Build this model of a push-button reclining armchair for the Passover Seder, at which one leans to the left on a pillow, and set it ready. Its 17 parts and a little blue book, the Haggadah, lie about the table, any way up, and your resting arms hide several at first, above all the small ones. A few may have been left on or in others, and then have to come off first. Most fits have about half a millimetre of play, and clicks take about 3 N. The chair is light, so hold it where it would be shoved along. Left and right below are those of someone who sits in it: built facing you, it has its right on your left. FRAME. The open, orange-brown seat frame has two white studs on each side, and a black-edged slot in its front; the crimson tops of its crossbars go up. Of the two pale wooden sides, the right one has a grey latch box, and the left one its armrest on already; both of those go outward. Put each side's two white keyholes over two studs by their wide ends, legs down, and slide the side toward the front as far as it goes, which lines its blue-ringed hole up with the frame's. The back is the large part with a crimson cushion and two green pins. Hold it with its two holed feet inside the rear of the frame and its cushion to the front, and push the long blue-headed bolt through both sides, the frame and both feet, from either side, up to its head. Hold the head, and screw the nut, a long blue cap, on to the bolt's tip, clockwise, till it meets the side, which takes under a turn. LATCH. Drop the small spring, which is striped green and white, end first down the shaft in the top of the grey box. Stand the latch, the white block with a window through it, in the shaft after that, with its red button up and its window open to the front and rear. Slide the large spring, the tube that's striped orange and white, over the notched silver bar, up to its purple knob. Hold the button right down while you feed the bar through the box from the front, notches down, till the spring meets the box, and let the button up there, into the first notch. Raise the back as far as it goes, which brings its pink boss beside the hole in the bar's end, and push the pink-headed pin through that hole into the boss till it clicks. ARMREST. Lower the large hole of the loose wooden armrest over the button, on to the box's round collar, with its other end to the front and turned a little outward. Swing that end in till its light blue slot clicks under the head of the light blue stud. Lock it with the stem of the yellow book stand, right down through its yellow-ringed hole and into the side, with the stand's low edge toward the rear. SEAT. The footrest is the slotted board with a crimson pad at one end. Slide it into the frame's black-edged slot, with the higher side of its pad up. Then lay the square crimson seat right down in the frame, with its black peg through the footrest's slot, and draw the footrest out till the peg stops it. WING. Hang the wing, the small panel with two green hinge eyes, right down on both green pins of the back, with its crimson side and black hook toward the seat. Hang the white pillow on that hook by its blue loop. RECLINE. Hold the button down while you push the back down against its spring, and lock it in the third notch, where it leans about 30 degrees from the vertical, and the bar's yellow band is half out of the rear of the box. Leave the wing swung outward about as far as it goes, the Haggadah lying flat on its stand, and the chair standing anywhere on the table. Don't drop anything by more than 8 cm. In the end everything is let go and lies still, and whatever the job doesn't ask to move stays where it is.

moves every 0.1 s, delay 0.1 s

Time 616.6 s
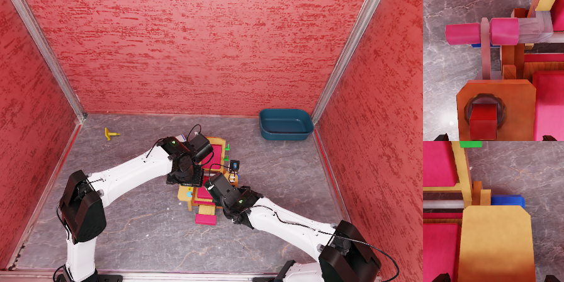C551 R522691351507571570600499492065 L483688355505597525599497490065

hold
hold
hold
R499494494 L501492497
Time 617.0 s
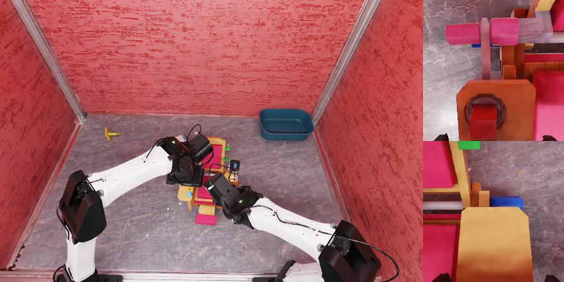C551 R523691352507570571600498491065 L483688355505597525599497490065

R498489489 L502484495
R502480482498499500500 L497474494500501501500
R506474478497499500500 L491469493500502502500
R521478487493498500500 L477476497499506506500
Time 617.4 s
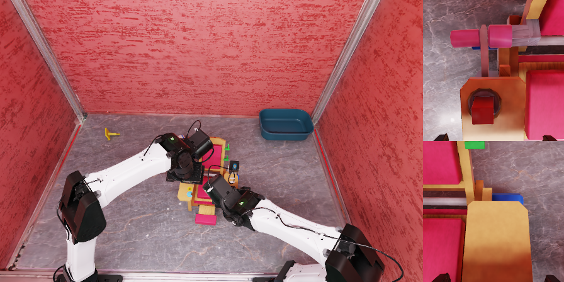C551 R522687349506570571600499493065 L484683356506596526599496490065

R535486496489497498500 L467484501499510509500
R539496501485495496500 L461488505499512510500
R538499502485490497500 L457486509500515510500
R532500501486485500500 L456484509501517510500
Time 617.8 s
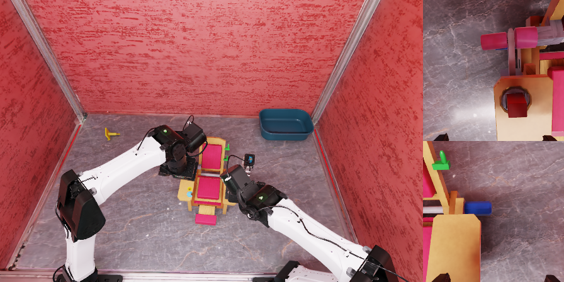C551 R532681349508572568599499490065 L478680357502597523599502485065

R530499501488483502500 L456483509501518510500
R526495500492480503500 L454485508501519511500
R522493500495478504500 L452488508499520512500
R518491500498478505500 L455490506498520512500
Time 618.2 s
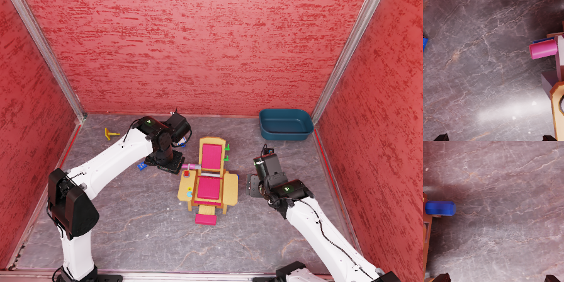C551 R547680351505579561600498495065 L466677363498597523595509471065

R516490501502478505500 L454490506498520512500
R513490502504478504500 L454489504497521512500
R509490503505480504500 L457489503497520511500
R506491504506481504500 L456490501496520511524
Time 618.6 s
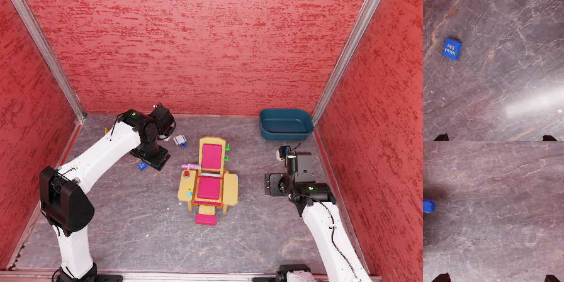C551 R561677352496578562600499507065 L450677369491598520587518454065

R505491505508482504500 L455491500496521510524
R503491506509485503500 L459491499496520509512
R500492506508486503500 L457495496495520510500
R496494505507487503500 L457499495494521510500
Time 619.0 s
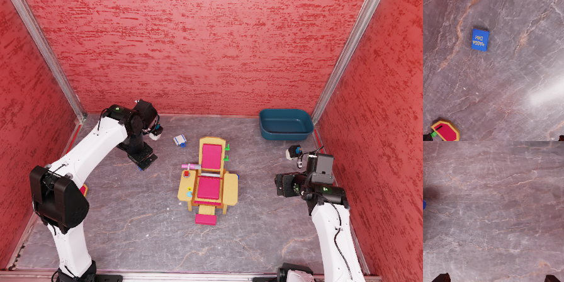C551 R567675353491575566599498516065 L437676372486598517577522440088

R496497503505489504500 L461501493494519509500
R494499503504492504500 L460503493495519508500
R491501502502493504500 L460504493495520508500
R489502501501494504500 L462504493495519507500
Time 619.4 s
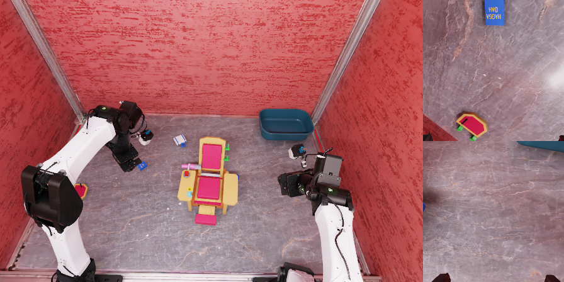C551 R569673354488572569598496521065 L426679371481597512566522428088

R490503500500495504500 L462506493495519507500
R490503500500495505500 L463510491495520506500
R491503500500496505500 L465510489494520506500
R492503500500496504500 L464510488494520505500
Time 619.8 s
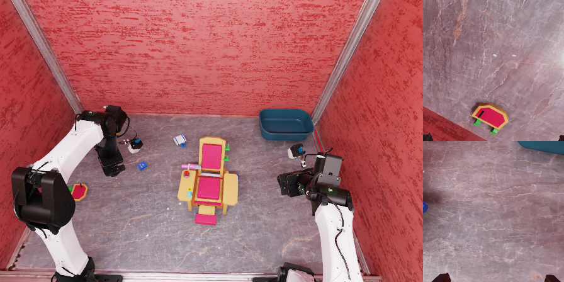C551 R568673354486571569597496523065 L411684369476597506550518415088

R495502500500497503500 L465511488494520505500
R497501500 L466512486494519505500
L465513485493519505500
R500502500 L465513485493520504500
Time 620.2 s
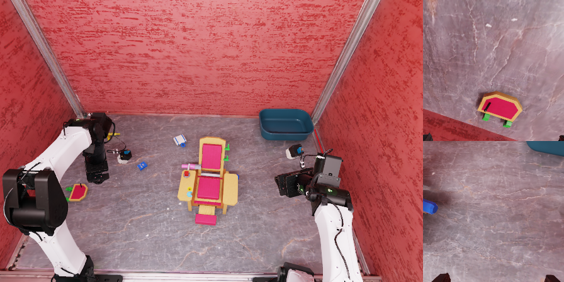C551 R566673354481570569596499527065 L399690366473596501536511407088

R501502500 L467512485493519504500
L469512485493518503500
L473510487494518503500
L476508488495516502500
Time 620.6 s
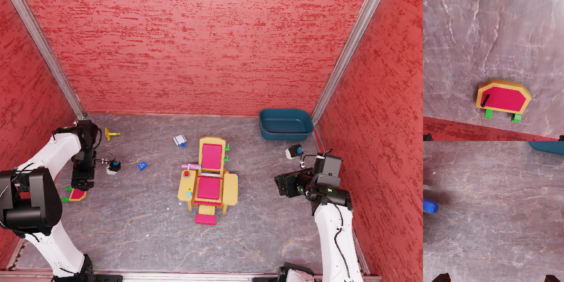C551 R566673354481570569596500527065 L389696362471596497523504403088

L481508490496513502500
L486506492497511501500
L489506493498509501500
L491506493498507501500
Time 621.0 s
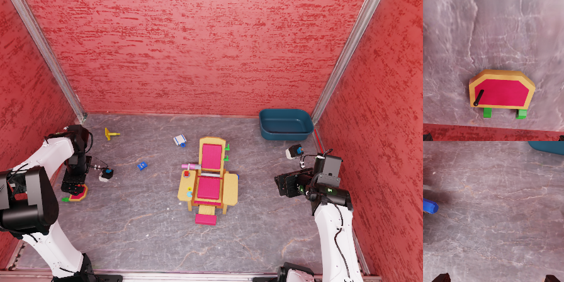C551 R566673354481570569596500527065 L382700360469595495512499401088

L494505493498505501500
L496505494499504501500
L498507494499503501500
L498509493
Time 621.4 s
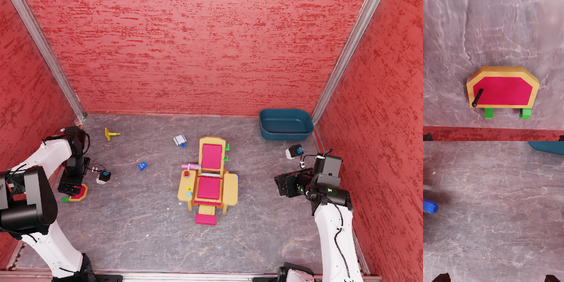C551 R566673354481570569596500527065 L380702360468595496506498400088

L498509494
L498507494
L499505494
L500504494
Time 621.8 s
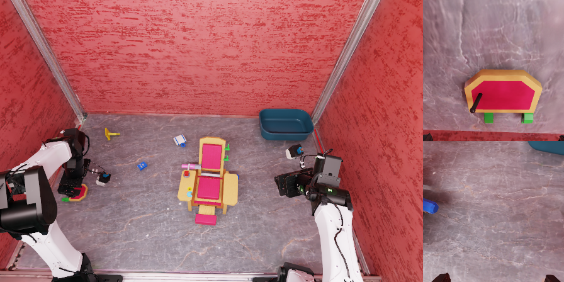C551 R566673354481570569596500527065 L379703360468595497506498400088

L501504493
L501504493
L501504492
L501502494
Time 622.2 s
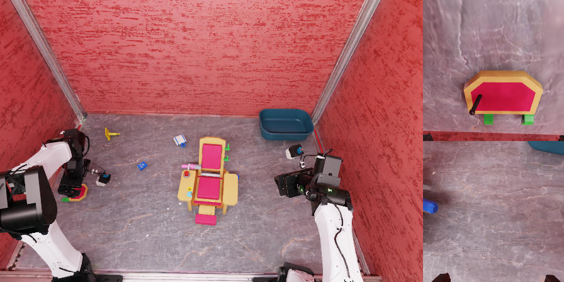C551 R566673354481570569596500527065 L379704359468595496505498400088

L500500497
L500498499
L500498499
L500498499
L500498499
L500498500
L500498500
L500498500
L500498500
hold
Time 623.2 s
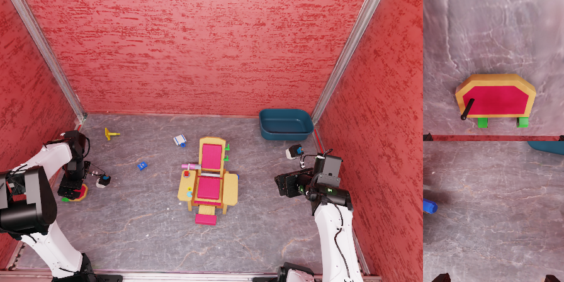C551 R567673354481570569596499527065 L379705358468595495505497400088

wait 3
L499504499
L498507499
L497510500
L496511502
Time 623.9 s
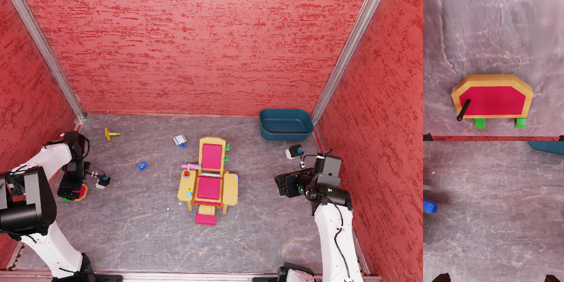C551 R567673354481570569596499527065 L378706357468595495505496400088

L496513504
L496515503
L496516503
L496518503
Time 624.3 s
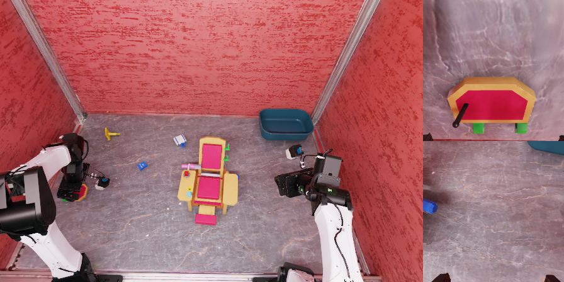C551 R567673354481570569596499527065 L377707357467594496505498400088

L497515504
L498516503
L498517502
L498518501
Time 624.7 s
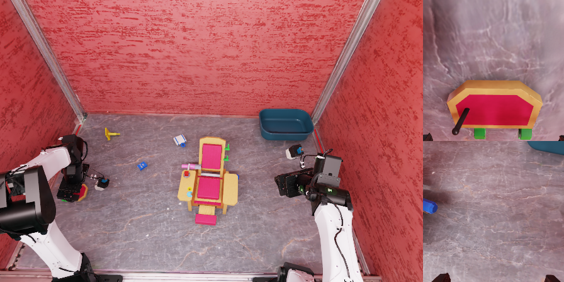C551 R567673354481570569596499527065 L376709358467594497505499400088

L498519501
L498519502
L498517502
L499515502
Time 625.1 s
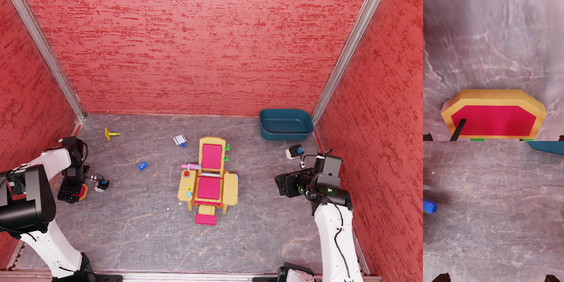C551 R567673354481570569596499527065 L375712358467594497505499400088

L500512502
L500511501
L501511500
L501511500
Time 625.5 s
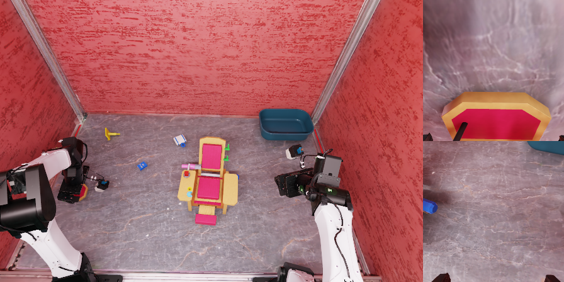C551 R567673354481570569596499527065 L375712358467594497505499400088

L501510500
L501506500
L501502501
hold
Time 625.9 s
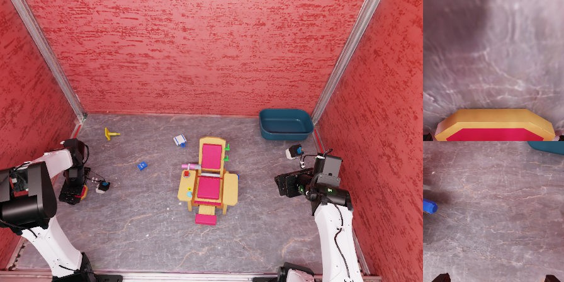C551 R567673354481570569596499527065 L375715358467594496505497400088

L501500500500500499471
L501500500500500499471
L500500500500500499484
L500500500500500499491
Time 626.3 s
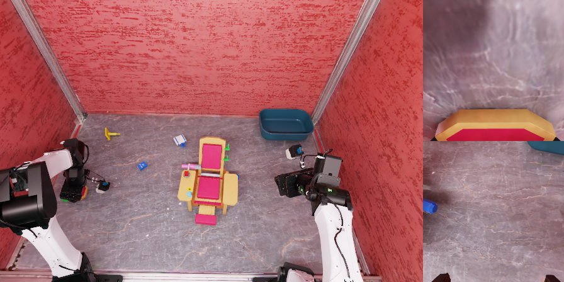C551 R567673354481570569596499527065 L375715358467594496505497400069

L500500500500500500491
L500500500500500500491
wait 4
L500492500
L500484500
L506473502501501499490
L512463506504502498490
L527455510508504496490
